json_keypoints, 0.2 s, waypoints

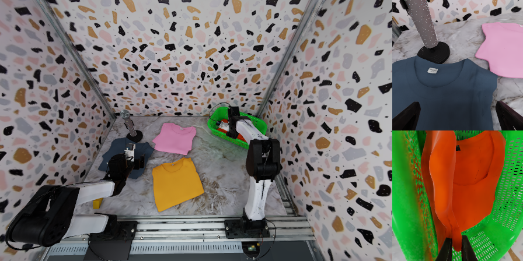R 505 -323 106, 43 -25 -87, 74 -44 50, 9. L 356 280 86, 90 1 -44, -5 -99 -13, 93. Camera -56 -59 798, 64 -2 -77, -1 -100 1
{"right": {"points": [453.0, -292.5, 209.7, 494.1, -316.4, 98.6, 515.6, -329.1, 113.0]}, "left": {"points": [248.2, 278.1, 138.9, 353.0, 223.7, 78.6, 358.7, 335.6, 93.4]}}

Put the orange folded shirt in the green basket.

{"right": {"points": [452.2, -292.9, 205.8, 485.0, -312.9, 89.8, 519.8, -333.4, 112.4]}, "left": {"points": [248.2, 278.1, 139.0, 353.0, 223.7, 78.7, 358.7, 335.6, 93.5]}}
